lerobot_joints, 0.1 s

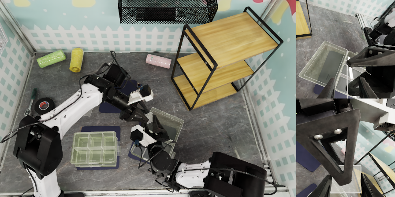R joints 65 98 24 73 55 -38, 274 -42 164, 98 18 0, 14 -77 63, 47. L joints -31 113 92 -53 58 48, 293 -26 172, -29 -80 -52, -93 11 34, 39. Camera -5 -3 863, 47 -5 -88, -2 -100 4
{"right_j1.pos": 64.5, "right_j2.pos": 98.1, "right_j3.pos": 24.4, "right_j4.pos": 73.1, "right_j5.pos": 54.6, "right_j6.pos": -37.9, "right_grip.pos": 51, "left_j1.pos": -30.6, "left_j2.pos": 113.3, "left_j3.pos": 92.4, "left_j4.pos": -52.8, "left_j5.pos": 58.0, "left_j6.pos": 47.7, "left_grip.pos": 42}

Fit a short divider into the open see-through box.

{"right_j1.pos": 64.5, "right_j2.pos": 98.1, "right_j3.pos": 24.4, "right_j4.pos": 73.1, "right_j5.pos": 54.6, "right_j6.pos": -37.9, "right_grip.pos": 46, "left_j1.pos": -30.6, "left_j2.pos": 113.2, "left_j3.pos": 92.2, "left_j4.pos": -52.5, "left_j5.pos": 58.0, "left_j6.pos": 47.6, "left_grip.pos": 0}
